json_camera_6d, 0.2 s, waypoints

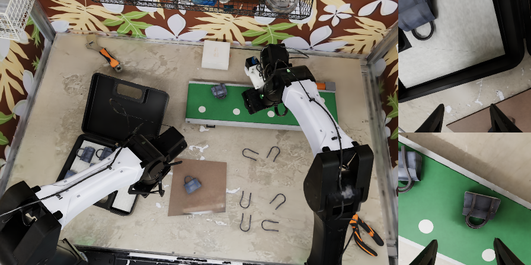R 175 -94 894, -13 10 99, 92 -36 15, 67. L -137 131 822, -13 34 93, 62 -71 34, 55. Camera 875, 1 -37 -93
{"right": {"position": [0.175, -0.094, 0.894], "rotation": [-0.372, -0.927, 0.042, 0.920, -0.362, 0.153], "gripper": 0.067}, "left": {"position": [-0.137, 0.131, 0.822], "rotation": [-0.777, -0.618, 0.119, 0.616, -0.710, 0.341], "gripper": 0.055}}

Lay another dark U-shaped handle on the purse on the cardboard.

{"right": {"position": [0.169, -0.057, 0.864], "rotation": [-0.578, -0.815, 0.037, 0.798, -0.555, 0.233], "gripper": 0.060}, "left": {"position": [-0.177, 0.122, 0.818], "rotation": [-0.850, -0.520, 0.084, 0.516, -0.790, 0.333], "gripper": 0.054}}
